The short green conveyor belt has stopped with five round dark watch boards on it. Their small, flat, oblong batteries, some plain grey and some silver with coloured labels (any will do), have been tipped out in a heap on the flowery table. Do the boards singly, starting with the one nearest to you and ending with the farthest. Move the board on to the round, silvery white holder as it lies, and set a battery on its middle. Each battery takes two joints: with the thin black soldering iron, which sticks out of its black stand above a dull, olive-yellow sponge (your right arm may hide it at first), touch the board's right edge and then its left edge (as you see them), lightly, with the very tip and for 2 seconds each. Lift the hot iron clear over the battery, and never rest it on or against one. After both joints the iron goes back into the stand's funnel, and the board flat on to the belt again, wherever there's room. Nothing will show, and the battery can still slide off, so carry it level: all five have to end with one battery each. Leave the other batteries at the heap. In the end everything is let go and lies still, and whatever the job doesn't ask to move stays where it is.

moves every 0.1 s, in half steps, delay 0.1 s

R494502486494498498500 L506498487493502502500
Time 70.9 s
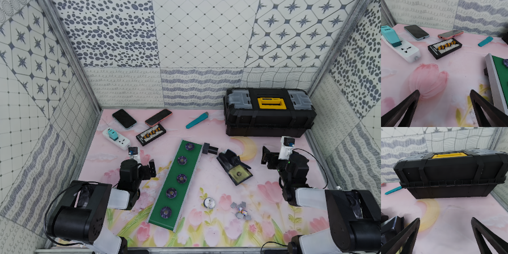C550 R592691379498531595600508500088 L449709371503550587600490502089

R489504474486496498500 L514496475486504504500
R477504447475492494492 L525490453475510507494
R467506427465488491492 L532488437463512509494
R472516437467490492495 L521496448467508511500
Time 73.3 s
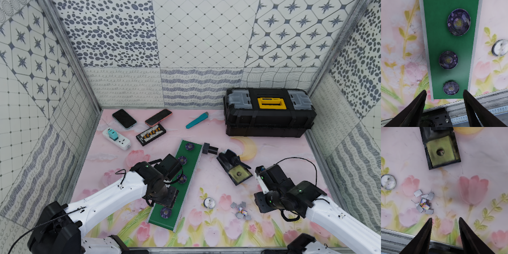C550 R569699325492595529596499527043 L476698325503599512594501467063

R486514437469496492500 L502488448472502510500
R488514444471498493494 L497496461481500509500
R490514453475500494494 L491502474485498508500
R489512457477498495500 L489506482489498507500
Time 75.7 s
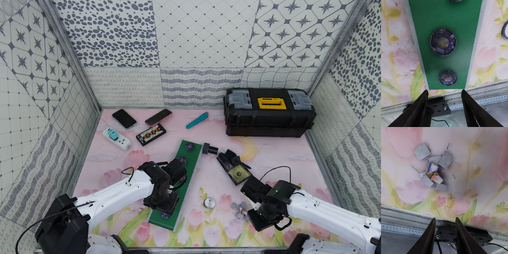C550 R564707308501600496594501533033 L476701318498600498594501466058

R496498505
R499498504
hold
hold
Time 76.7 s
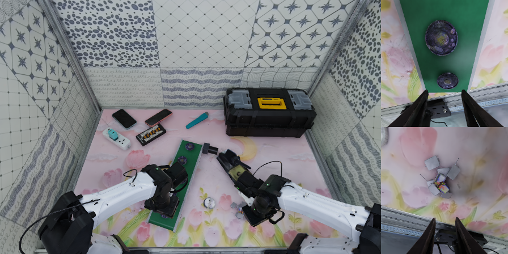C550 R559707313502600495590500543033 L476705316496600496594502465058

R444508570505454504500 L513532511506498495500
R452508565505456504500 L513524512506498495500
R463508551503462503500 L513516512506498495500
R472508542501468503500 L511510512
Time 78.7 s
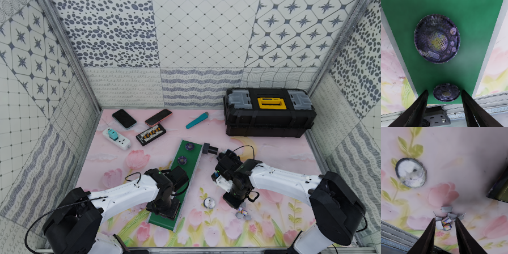C550 R545712330500600498569501572033 L477710316497600497594502466058

R505506497 L508504509
L508504509
L508504509
L508504509
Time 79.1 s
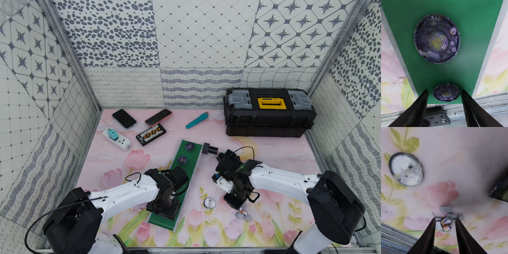C550 R546713330501600497569502572033 L477710316497600497594502466058

L508504509
L506504506
R499512502 L506504506
R501522503500498500500 L506504506
R501526503 L506504506
R499524504 L506504506
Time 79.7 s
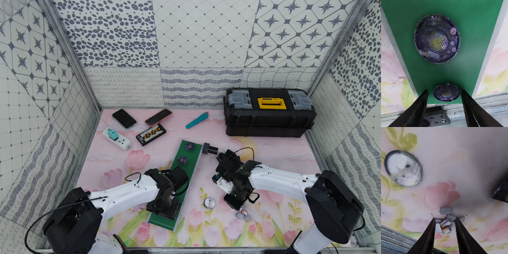C550 R546715329501600497569502573033 L477710316497600497594502466058

R496520505 L506504506
R494518505 L506504506
R497514503 L505504506
R497514503 L505504506
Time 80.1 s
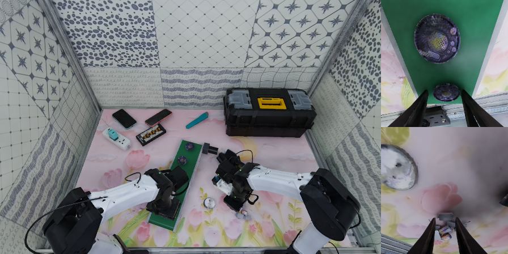C550 R546718329501600497568502573033 L477710316497600497594502466058

R497516503 L505504506
R497514501 L505504506
R497510501 L505504506
R497506501 L505504506
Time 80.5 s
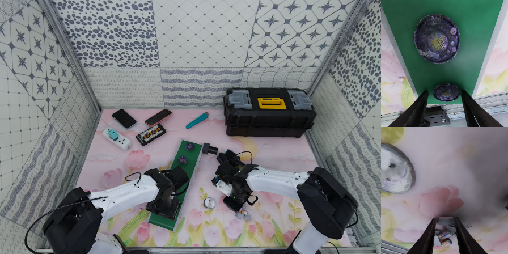C550 R546720330501600497568501573033 L477710316497600497594502466058

R500506500 L505504506
R500506500 L505504506
R500506500 L505504506
R500506500 L505504506
R500506500 L505504506
R500506500 L505504506
R500502500 L505502506
R500500500 L505498506
R500500500500500500485 L505498506503500499475
R500500500500500500485 L505498506503500499475
R498500499500500500492 L501498504502500501487
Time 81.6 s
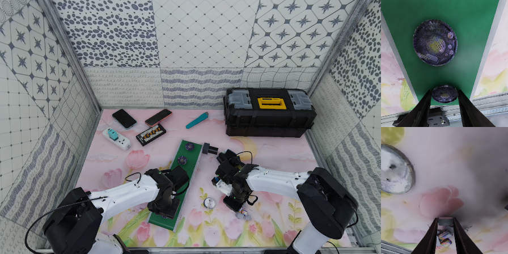C550 R546720330501600497568501573024 L478711317498600498594501466045

L499498502500502500490
L499498502500502500490
L499498502500502500490
R500488500500500500506 L499484502
R500474500 L499470502
R500460500 L499454502
R497446501 L499440502
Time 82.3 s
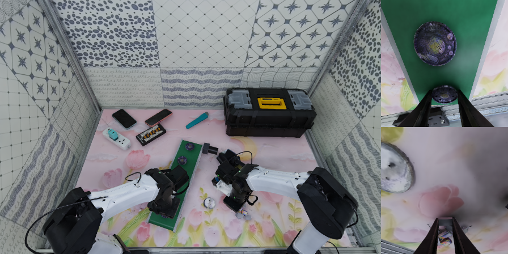C550 R546720329502600496568501573022 L478710317498600498594501467043

R506440487504502501500 L512444502
R517442467504504501500 L524452503
R538452451502508501500 L548470507
R555464438501512498500 L565488512
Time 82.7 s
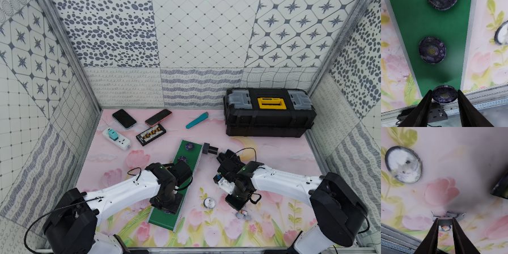C550 R548713328500600498569501572022 L482703319500600500594500465043

R562474436497512497500 L573500515
R566480456499514497500 L576502518
R570484478499514497500 L581500523500494500490
R576488491499514497500 L586498527503494499490
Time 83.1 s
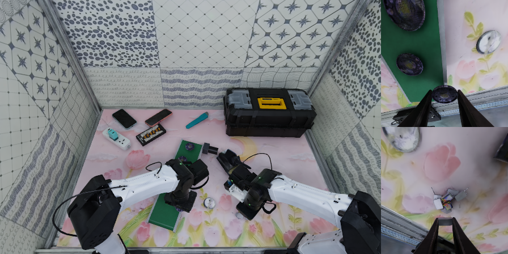C550 R557709320500600498572501569022 L494704321497600498593502464043

R554490494499508497500 L559496519503494499490
R540492494 L558496516
R530494497 L562496517
R530496499500498500500 L572498523
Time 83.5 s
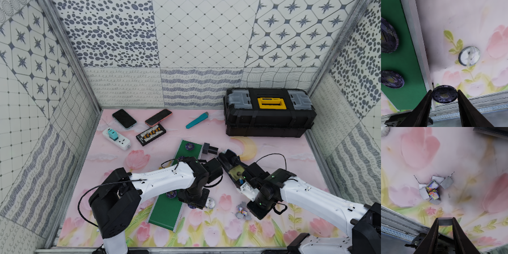C550 R565708319501600497577501564022 L505706325498600498594502465043

R525494500 L554500515
R514494496 L539498510
R506494495 L531494508
R504494495 L531494508
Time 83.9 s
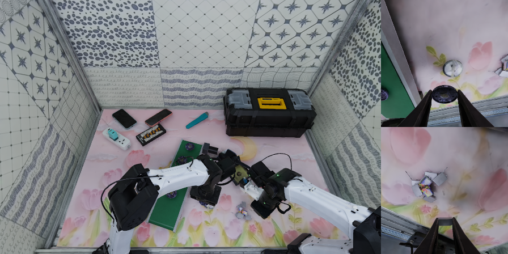C550 R568709320501600497577501564022 L516707328499600499594501465043

R504494495 L526496504
R504494495 L516496501
R503496497 L507500498
R501498496 L499504496
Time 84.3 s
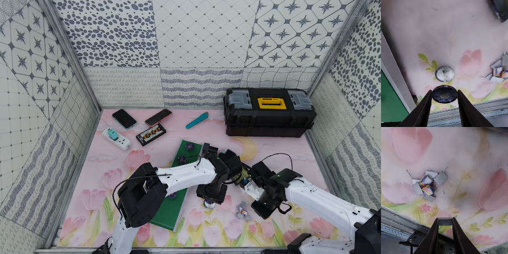C550 R568708320500600498576501565022 L521708329499600499594501465043

L497508497
L497508497
L497512497
L495514496
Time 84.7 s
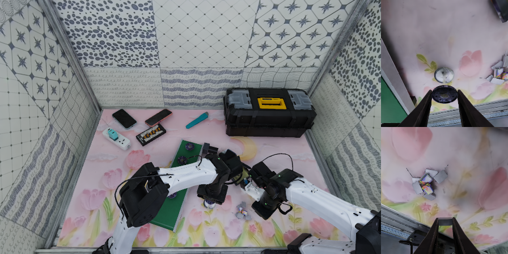C550 R569708319501600497576501565022 L521709329499600499594501466043

L493512496
L493510496
L493506496
L495504496
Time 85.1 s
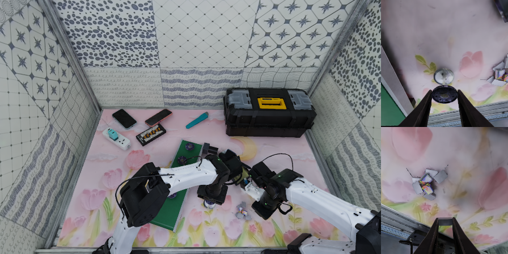C550 R569708319501600497576501565022 L521710329499600499594501466043

L493504496
L493504496
L493504496
L493502496
L493500496
L493500496
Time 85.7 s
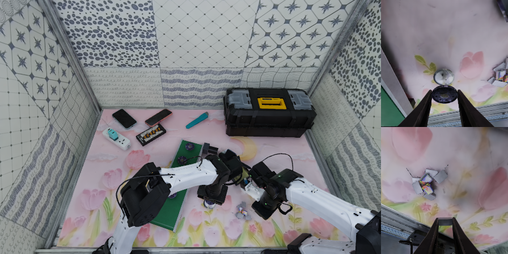C550 R569708319501600497576501565022 L521711329498600499594501466043

L495500496
hold
hold
hold
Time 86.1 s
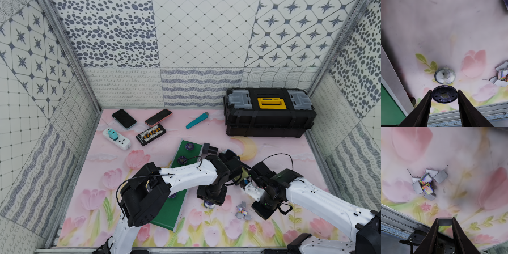C550 R569708319501600497576501565022 L521711329497600498594502466043

hold
L501514509
L502526515
L501528517
L504530514
L506524514
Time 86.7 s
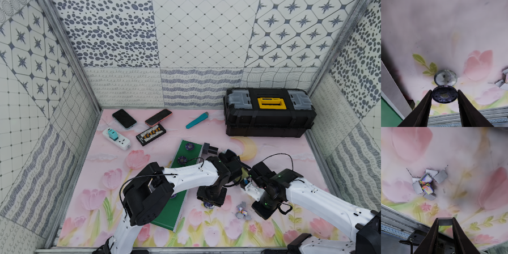C550 R569708319501600497576501565022 L520714329495600497594503466043

L506520514504502495490
L508518513504502495490
L510516509504500495490
L510514509
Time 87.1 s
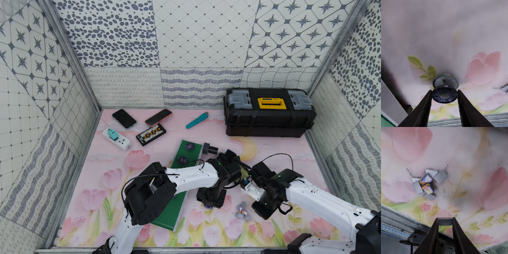C550 R569708319501600497576501565022 L520717328495600497594503466043

L510510509
L510506509
L508504509
L506502508
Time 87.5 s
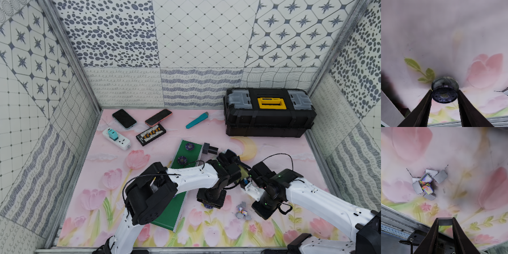C550 R569708319501600497576501565022 L520719329496600498594503466043

L504508508501500498490
L502514507
L503512505
L503508505
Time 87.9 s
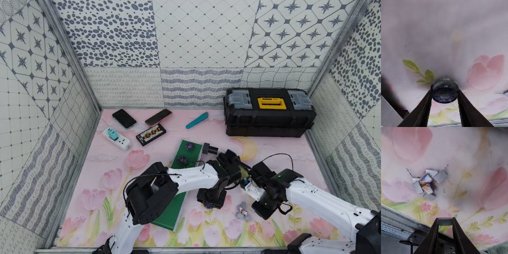C550 R569708319501600497576501565022 L521719329496600498594503466043

L503506505
L503506505
L503506505
L503506505
L503506505
L501506503
L499506502
L499500502
L499494502
L499494502499502502524
L501494503500502500524
L505496504499502497517
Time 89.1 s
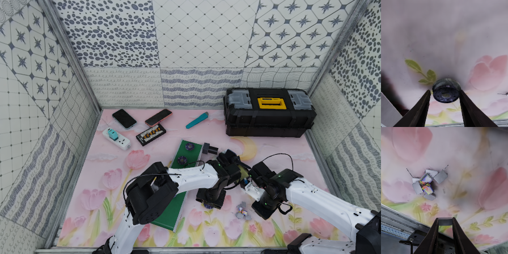C550 R569708319501600497576501565022 L519719329494600498594505467057

L517498499500502494500
L517496499500502494500
L517496499500502494500
L517482499500502494500
L517468499500502494500
L519452500500502494500
L521436500500502492500
L502428494500502494500
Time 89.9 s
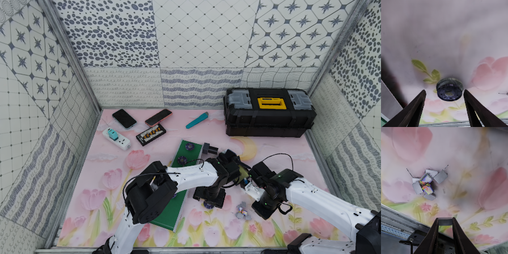C550 R569708319501600497576501565022 L519718330494600498594505467066

L481424486
R489500503500496500500 L453424477
R477498507500490500500 L431424472
R467498511500486500500 L420432468
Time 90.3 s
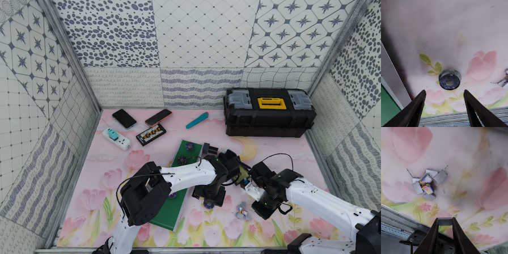C550 R568708319501600497576501565022 L517712329495600498594504467066

R448496517500478500500 L416446474499502496496
R433492527502472501500 L415456475
R423492530504468501500 L414464473
R444494524504478501500 L447466483502504494500
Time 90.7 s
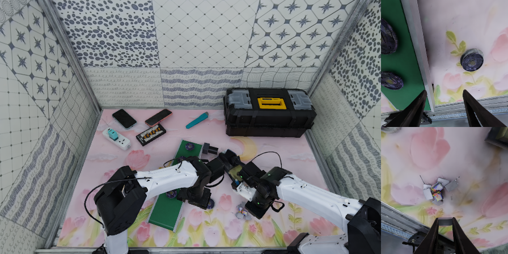C550 R561708321502600496568502573022 L502707324494600497594505467063

R445494522504476501500 L450470486502504492500
R440494523502470501500 L442474484502504492500
R424494528502464501500 L421478477502502494500
R443494522502472501500 L446474485504504493500
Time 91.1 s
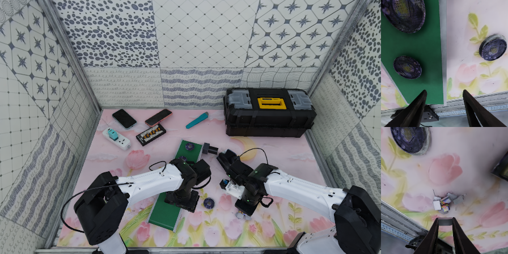C550 R552708323501600497559502581022 L491706321494600496594504467063

R443494522502470501500 L450474486504504493495
R437494520503466499500 L440478483504506493495
R424496522501462498500 L423482478502504494500
R418498522501458498500 L435478481504504495500
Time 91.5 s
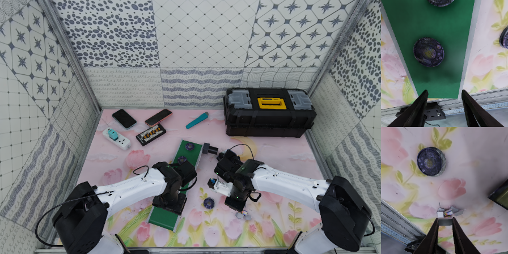C550 R542707327501600498547502588022 L481705319496600497595503468059

R424498522499458496500 L452480485502506494500
R431498520499460496500 L465484485501506496500
R457498511499470496500 L475486486499506497500
R467500506499474496500 L487484489501506498500
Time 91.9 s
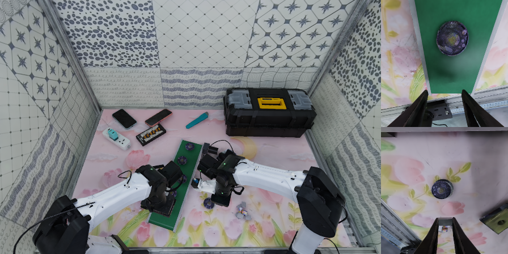C550 R528706331500600499530501595022 L473705317497600498595502468059

R472500504498476493500 L494484492
R467502506498476493500 L496484492
R468504507499478496500 L496484492
R482504503499482496500 L496484492
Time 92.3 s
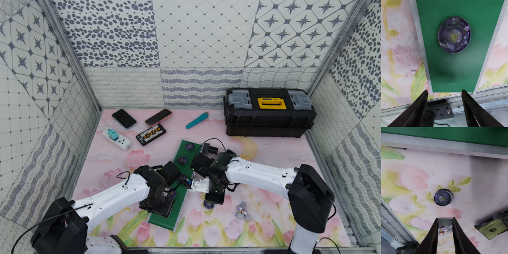C550 R523706332500600499522501598022 L472704317497600498594502467059

R492510500499486496500 L497486495
R494516498498490493500 L499492496
R496522499498492493500 L501496498
R496522499499492496500 L502496501
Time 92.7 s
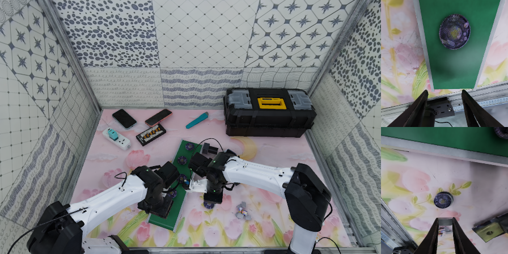C550 R522707332501600498518502598022 L471703316498600499594502466059

R496520501501494496500 L504496501
R496520501501494498500 L505496504
R498520499499494496500 L505496504
R499518497499494496500 L505496504
